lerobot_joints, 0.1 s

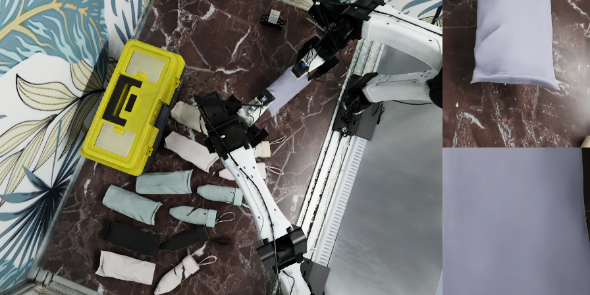R joints -27 68 42 -61 -26 -87, 193 -321 83, 22 36 -90, 87 -50 1, 51. L joints -44 135 129 -69 36 68, 297 -121 135, -28 -56 -78, -89 46 -1, 93. Camera 312 72 909, 4 -11 -99, -94 -35 0
{"right_j1.pos": -27.1, "right_j2.pos": 68.1, "right_j3.pos": 41.8, "right_j4.pos": -61.1, "right_j5.pos": -25.7, "right_j6.pos": -87.3, "right_grip.pos": 54, "left_j1.pos": -44.2, "left_j2.pos": 135.0, "left_j3.pos": 129.4, "left_j4.pos": -69.4, "left_j5.pos": 36.3, "left_j6.pos": 68.2, "left_grip.pos": 99}

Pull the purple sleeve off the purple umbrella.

{"right_j1.pos": -27.4, "right_j2.pos": 69.3, "right_j3.pos": 43.5, "right_j4.pos": -64.0, "right_j5.pos": -28.9, "right_j6.pos": -90.0, "right_grip.pos": 11, "left_j1.pos": -43.3, "left_j2.pos": 136.1, "left_j3.pos": 129.0, "left_j4.pos": -69.7, "left_j5.pos": 39.6, "left_j6.pos": 69.7, "left_grip.pos": 100}
